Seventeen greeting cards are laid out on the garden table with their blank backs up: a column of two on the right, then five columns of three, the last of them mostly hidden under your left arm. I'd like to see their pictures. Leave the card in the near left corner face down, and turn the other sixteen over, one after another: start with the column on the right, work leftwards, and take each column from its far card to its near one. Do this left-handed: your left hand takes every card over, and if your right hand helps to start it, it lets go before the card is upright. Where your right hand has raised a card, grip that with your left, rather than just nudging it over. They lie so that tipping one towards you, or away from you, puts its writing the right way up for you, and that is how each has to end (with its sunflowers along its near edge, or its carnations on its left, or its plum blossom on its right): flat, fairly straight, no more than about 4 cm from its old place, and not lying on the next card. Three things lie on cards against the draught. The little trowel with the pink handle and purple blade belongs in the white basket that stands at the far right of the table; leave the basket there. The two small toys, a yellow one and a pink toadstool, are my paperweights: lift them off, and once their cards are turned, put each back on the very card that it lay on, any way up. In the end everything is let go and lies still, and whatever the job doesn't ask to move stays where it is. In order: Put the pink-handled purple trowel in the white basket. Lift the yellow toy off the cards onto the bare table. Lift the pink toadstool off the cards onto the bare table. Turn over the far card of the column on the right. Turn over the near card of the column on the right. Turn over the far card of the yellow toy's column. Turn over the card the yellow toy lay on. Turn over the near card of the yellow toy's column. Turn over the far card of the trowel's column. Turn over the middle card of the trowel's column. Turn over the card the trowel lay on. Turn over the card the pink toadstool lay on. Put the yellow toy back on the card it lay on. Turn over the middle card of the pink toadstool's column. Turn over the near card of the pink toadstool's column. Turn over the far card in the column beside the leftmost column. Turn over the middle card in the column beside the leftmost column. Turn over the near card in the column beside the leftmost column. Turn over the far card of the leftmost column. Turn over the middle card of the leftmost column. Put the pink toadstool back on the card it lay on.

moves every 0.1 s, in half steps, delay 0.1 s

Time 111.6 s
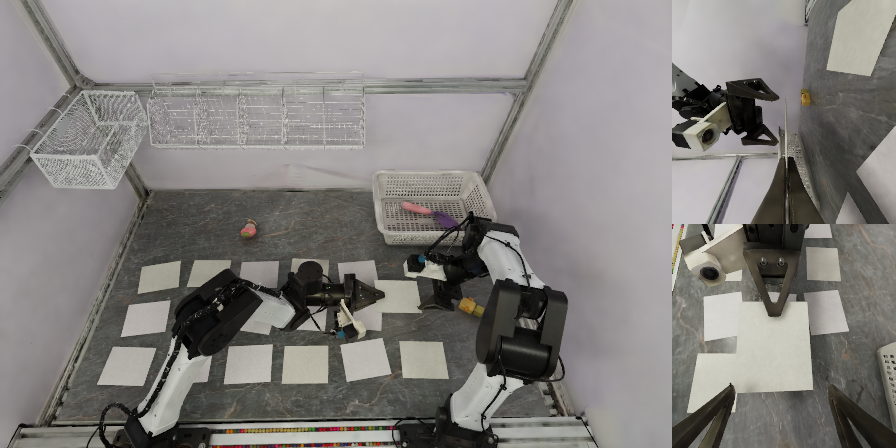C551 R555696356441580505503496600091 L530700353600504501496600498002

R627502467485518486500 L513502498426494509499
R605514455483514485500 L522498500392490513499
R562522441481508486500 L530490501362484514499
R535524438483504485500 L534480504344478516499
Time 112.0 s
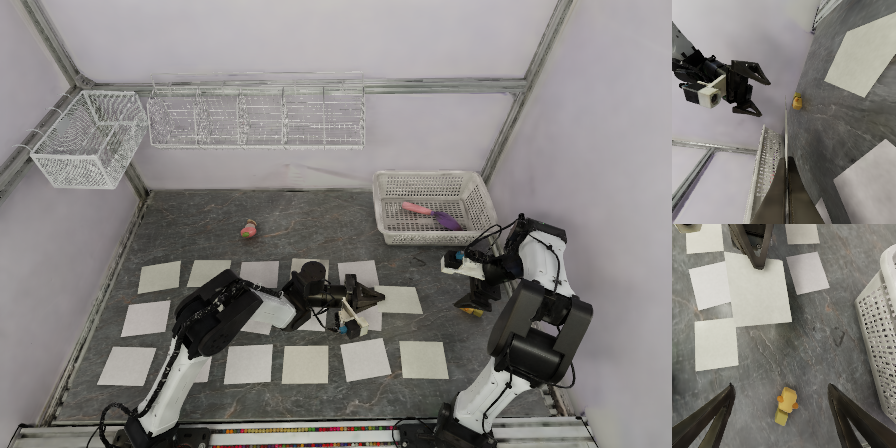C551 R575694354448585512515495599091 L531703352600510501491593464002

R518526430484504487500 L532474505335472517499
R513524426487504485500 L532470505331468518499
R516522431492506484500 L529466504331462518499
R519524436492506481500 L530468501331458518499
